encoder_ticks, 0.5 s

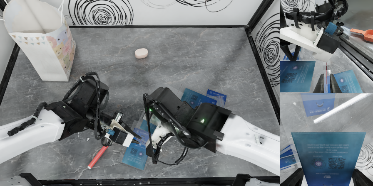R joints 53 78 56 -41 16 -107, 230 -72 150, 49 19 -85, 31 88 37, 79. L joints -38 83 41 -11 60 71, 154 4 148, -30 -87 -40, -84 44 -33, 10. Camera 3 1 721, 47 -1 -88, 0 -100 1
2655,2932,2690,1579,2232,829,79,1612,2998,2515,1921,2733,2851,10

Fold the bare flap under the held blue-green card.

2655,2933,2691,1579,2233,829,65,1657,3107,2505,1993,2757,2940,0
